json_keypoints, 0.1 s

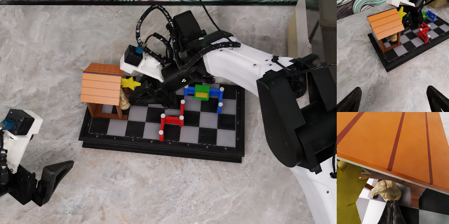R 394 75 58, -21 82 -53, 97 10 -23, 4. L 227 213 147, 68 -47 -56, -57 -82 -1, 92. Camera -24 -11 731, 50 1 -87, 1 -100 -1
{"right": {"points": [419.2, -23.9, 121.0, 382.9, 73.7, 60.2, 405.7, 76.0, 54.8]}, "left": {"points": [145.4, 268.9, 214.6, 195.6, 166.7, 146.9, 259.3, 258.9, 147.6]}}

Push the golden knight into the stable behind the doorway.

{"right": {"points": [421.2, -21.1, 119.9, 384.4, 79.2, 64.1, 406.3, 81.9, 59.1]}, "left": {"points": [145.5, 268.9, 214.7, 195.6, 166.6, 147.1, 259.5, 259.1, 147.8]}}
